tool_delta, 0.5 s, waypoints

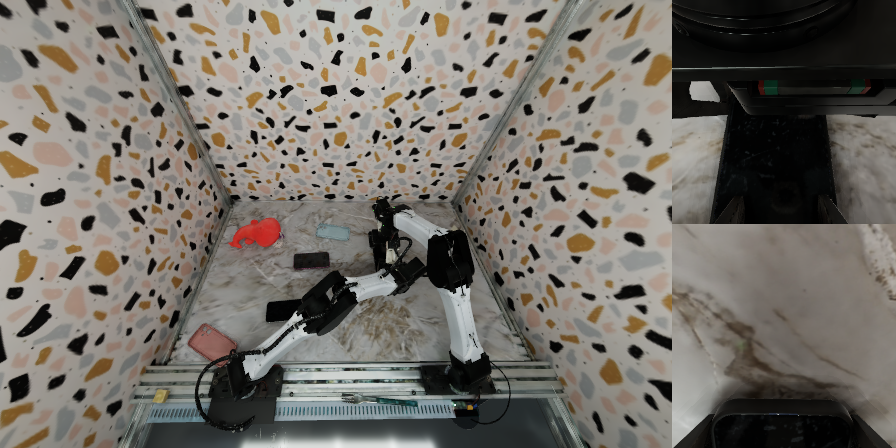R 206 780 529, 1 99 15, 100 -1 2, 77. L 213 771 448, -2 59 81, 100 0 3, 44. Camera 794, 1 77 64, 100 -1 0

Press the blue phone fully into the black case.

R500500497501501500516 L518496466502495506540
